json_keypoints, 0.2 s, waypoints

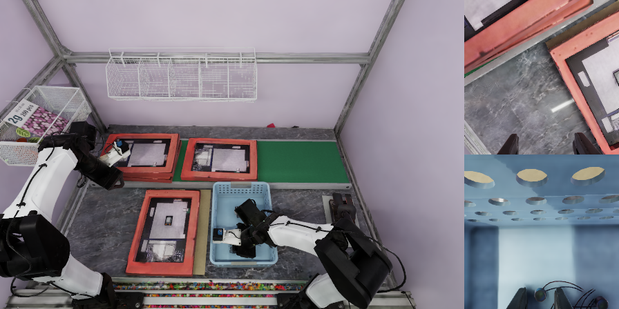R 172 -70 18, -1 50 -87, 100 0 -1, 20. L 330 323 185, 21 -13 -97, -50 -87 1, 47. Camera -108 -61 873, 63 0 -78, 0 -100 1
{"right": {"points": [172.6, -129.7, 121.6, 151.5, -69.5, 18.0, 191.8, -69.6, 17.5]}, "left": {"points": [304.7, 338.3, 301.4, 313.1, 293.4, 185.5, 346.6, 351.7, 184.8]}}

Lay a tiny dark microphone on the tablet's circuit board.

{"right": {"points": [173.3, -128.3, 120.4, 152.8, -67.8, 16.8, 193.0, -68.0, 16.6]}, "left": {"points": [304.7, 338.5, 301.4, 312.8, 292.9, 185.5, 346.9, 352.1, 184.8]}}
